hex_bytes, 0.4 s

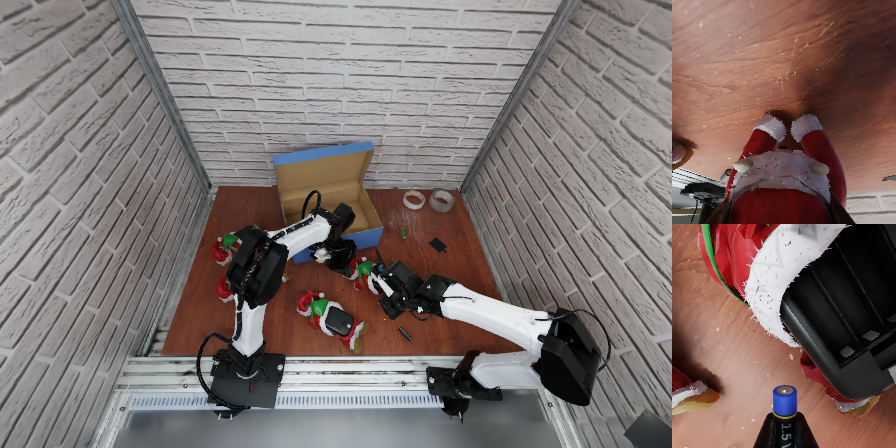R 191 802 317, -20 93 30, 82 0 57, 13. L 80 794 426, 44 88 -15, 35 -1 94, 48. Camera 886, 3 79 61, 100 -4 0

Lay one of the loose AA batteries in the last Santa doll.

9659217018FD89C4C7E7E800800800800800800892
